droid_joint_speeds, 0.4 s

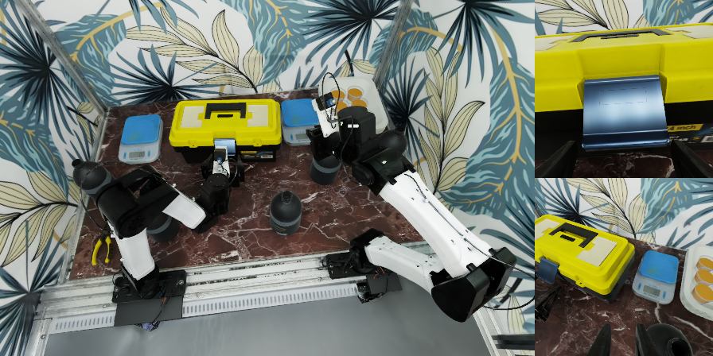R joints 23 50 51 -28 2 0, 289 -187 279, 82 33 -46, 37 -93 0, 20. L joints -51 107 30 68 -43 -3, 348 70 109, 98 -11 -14, -12 -99 -6, 80. Camera -181 -28 852, 51 -4 -86, -10 -99 -2

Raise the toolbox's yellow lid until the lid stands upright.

[0.00, 0.00, 0.00, 0.00, 0.00, 0.00, 0.78, 0.00, -0.01, 0.00, 0.00, 0.00, 0.01, 0.12]
